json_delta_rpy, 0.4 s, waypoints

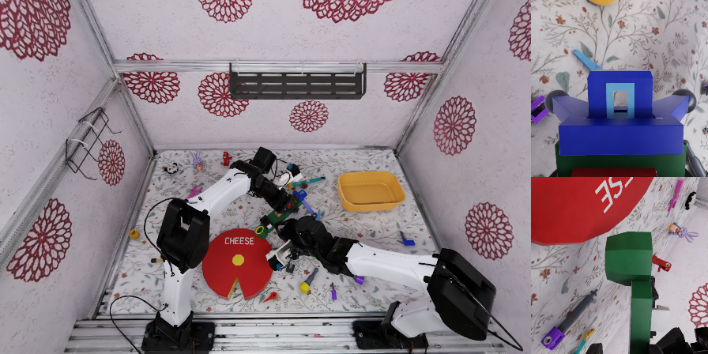R 279 6 132, 64 54 -54, 21 56 80, 26. L 359 -28 150, -3 -70 -71, -83 -38 41, 60. Camera -129 61 885, 64 -1 -77, -1 -100 0

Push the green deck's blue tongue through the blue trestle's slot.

{"right": {"position": {"x": 11.3, "y": 7.1, "z": 5.3}, "rotation": {"roll": 1.2, "pitch": -1.2, "yaw": 0.0}}, "left": {"position": {"x": -3.4, "y": -2.3, "z": 1.4}, "rotation": {"roll": -0.5, "pitch": 0.9, "yaw": -0.4}, "grip": 0.55}}
